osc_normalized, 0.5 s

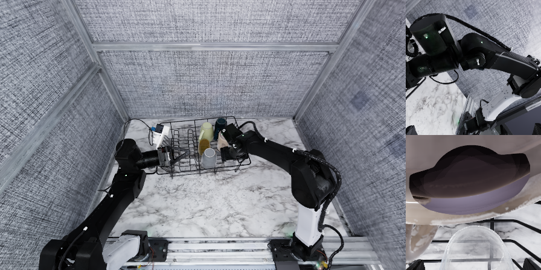R 388 -81 82, 33 3 -94, 13 -99 1, 79. L 264 126 310, 23 -97 1, -56 -13 82, 95. Camera -61 65 795, 64 0 -77, 0 -100 0

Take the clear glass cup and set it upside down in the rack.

[-0.112, -0.047, 0.236, -0.042, 0.057, -0.004, -0.66, 0.000, 0.000, 0.000, 0.000, 0.000, 0.000, -0.99]
